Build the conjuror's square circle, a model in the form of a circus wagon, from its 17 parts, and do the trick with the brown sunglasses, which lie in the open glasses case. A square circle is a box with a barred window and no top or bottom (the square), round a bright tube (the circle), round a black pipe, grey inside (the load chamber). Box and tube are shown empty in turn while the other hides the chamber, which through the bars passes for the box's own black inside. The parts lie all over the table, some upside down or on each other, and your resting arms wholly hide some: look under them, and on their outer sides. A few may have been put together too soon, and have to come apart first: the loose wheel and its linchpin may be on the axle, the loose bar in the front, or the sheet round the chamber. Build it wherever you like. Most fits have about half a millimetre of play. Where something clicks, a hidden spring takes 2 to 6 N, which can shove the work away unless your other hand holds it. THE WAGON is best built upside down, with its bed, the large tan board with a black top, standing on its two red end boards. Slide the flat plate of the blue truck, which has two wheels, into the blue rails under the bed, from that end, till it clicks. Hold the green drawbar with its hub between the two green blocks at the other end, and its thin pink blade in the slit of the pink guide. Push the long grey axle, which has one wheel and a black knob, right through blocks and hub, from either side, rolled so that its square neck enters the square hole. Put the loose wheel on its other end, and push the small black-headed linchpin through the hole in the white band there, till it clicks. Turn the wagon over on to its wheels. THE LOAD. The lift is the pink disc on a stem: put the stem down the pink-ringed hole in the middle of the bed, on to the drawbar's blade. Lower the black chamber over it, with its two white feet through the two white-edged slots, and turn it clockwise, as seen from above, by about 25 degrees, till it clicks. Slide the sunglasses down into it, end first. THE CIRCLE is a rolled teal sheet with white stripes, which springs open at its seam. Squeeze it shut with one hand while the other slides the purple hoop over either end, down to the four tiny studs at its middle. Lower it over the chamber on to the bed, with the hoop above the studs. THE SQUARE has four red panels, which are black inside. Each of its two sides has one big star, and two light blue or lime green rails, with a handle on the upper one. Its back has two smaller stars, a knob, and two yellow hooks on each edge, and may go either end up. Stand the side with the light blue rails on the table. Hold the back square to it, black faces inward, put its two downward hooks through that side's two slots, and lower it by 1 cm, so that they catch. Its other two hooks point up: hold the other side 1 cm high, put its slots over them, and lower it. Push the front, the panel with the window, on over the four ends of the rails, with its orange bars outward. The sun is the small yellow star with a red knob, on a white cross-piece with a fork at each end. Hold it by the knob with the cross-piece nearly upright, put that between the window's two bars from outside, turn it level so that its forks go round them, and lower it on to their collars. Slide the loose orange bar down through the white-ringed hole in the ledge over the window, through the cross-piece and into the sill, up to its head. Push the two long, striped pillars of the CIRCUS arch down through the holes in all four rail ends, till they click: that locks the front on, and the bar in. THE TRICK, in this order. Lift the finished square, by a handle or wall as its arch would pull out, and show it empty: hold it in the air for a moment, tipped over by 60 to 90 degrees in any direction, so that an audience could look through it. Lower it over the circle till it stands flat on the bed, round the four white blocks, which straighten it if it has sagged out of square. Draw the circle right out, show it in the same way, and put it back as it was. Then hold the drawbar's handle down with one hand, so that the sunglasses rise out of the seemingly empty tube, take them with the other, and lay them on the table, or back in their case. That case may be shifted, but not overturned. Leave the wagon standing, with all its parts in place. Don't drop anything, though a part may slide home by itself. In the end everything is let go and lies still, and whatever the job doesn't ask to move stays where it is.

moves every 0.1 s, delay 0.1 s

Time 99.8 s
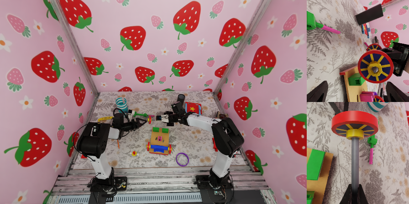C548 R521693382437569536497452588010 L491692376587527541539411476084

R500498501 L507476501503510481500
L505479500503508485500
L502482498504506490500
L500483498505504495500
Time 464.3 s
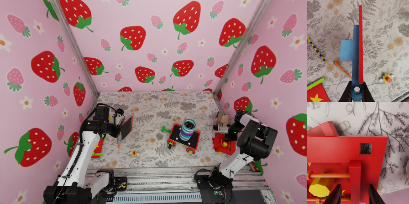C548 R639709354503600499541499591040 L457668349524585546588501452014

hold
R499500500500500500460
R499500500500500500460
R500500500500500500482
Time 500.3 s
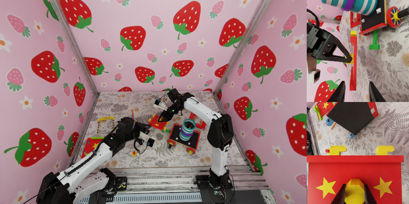C548 R516674368436576486535544583026 L502665347570547554475586456034

R486498490496494504490
R488497491496495504490
R490497492497496504490
R490497493497496504490
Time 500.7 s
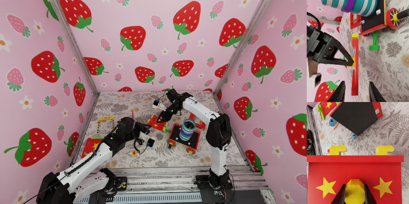C548 R515675367436575484532546583026 L503665347570547553475586456034

R490498493497496503490
R491498493497496503490
R492498494498496503490
R495498495498497502490
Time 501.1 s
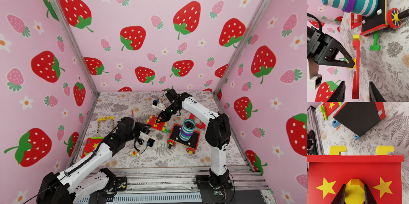C548 R513674366435573481530547583026 L503665347570547553475587457034

R498498498
hold
hold
hold
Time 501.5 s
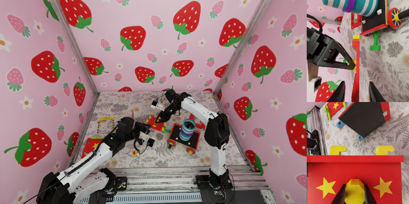C548 R512674366434572479527549583026 L503665347570547553475587457034

hold
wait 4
L505503502
L509506505
L513508507
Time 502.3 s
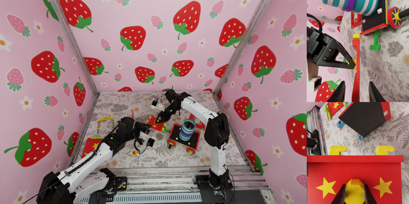C548 R512674365434572479527549583026 L503665348570547554475587457034

L514506506
L512502504
L510500504
L509500504
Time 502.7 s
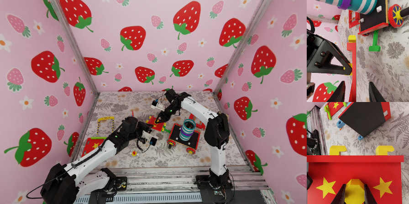C548 R512674365434572479527549583026 L506668351569548554474586456034

L509500503
L509500502
L509500502
L509500502
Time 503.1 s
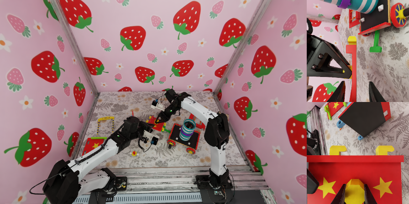C548 R512674365434572479527549583026 L507670352569548554475586456034

L507498501
L506497500
L504496499
L504496499
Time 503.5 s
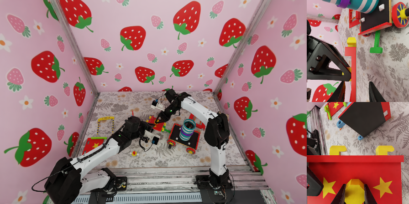C548 R512674365434572479527549583026 L508670353569548555475586456034

L504497499
L504497498
L504497499
L503497499
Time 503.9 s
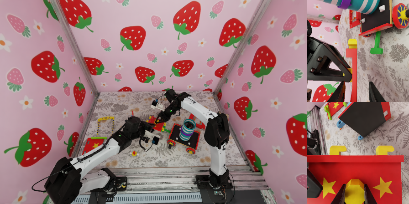C548 R512674365434572479527549583026 L509670352569547554475586456034

L501497500
hold
hold
hold
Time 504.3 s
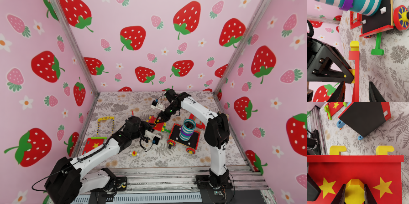C548 R512674365434572479527549583026 L509669352570547554476587456034

hold
L500500500500500499466
L500500500500500499466
L500500500500500499488
hold
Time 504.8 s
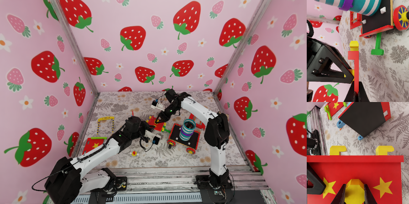C548 R512674365434572479527549583026 L509670352570547554475587456005

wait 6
R500501500500500500530
R500501500500501500530
R500501500500500500525
hold
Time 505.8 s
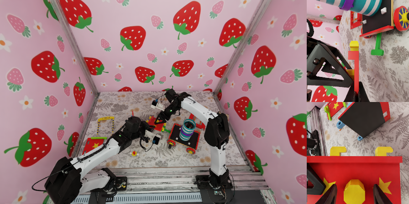C548 R512674366434572479527549583054 L509670352570547554477586455005

R501501498
R501501498
R501501498
R504498499
R508495501
R520482504
R530469508
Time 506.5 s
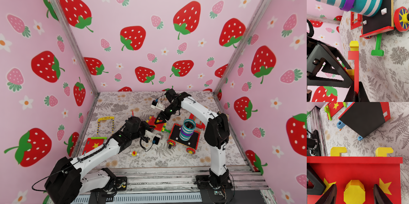C548 R512673366434572479527549583054 L510670352570547554477587456005

R527474507
R517487501
R506501492496498499500
R500503491496497499500
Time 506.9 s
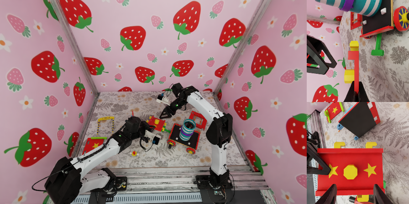C548 R520665370433572483529547583054 L510670352570547554476587456005

R499502494497498500500
R498502495
R497501496
R497501498
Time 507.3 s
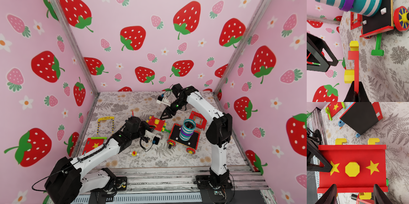C548 R521666369434573480529549583054 L510670352570547554476587456005

R498501498
hold
hold
hold
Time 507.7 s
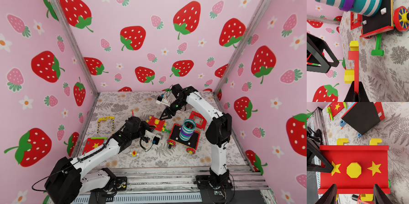C548 R520666368434572479528549583054 L510670352570547554476587456005

L496496498
L492492497
L489488495
L486486494499500500496
L486487494
